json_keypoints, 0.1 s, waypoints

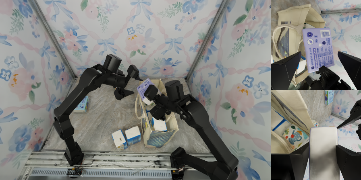R 238 -128 363, 63 52 -58, 11 67 73, 41. L 286 -52 397, 27 -77 -58, 31 -50 81, 84. Camera -126 -51 867, 63 1 -77, 3 -100 1
{"right": {"points": [162.2, -190.2, 432.5, 234.5, -148.4, 341.1, 241.5, -107.3, 385.9]}, "left": {"points": [253.7, 40.1, 466.7, 301.8, -78.5, 439.4, 269.4, -26.3, 355.1]}}

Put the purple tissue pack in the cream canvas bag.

{"right": {"points": [160.7, -191.3, 433.5, 234.2, -136.1, 355.7, 237.4, -123.1, 370.5]}, "left": {"points": [253.3, 44.2, 468.4, 301.9, -74.8, 442.2, 269.1, -22.1, 356.3]}}
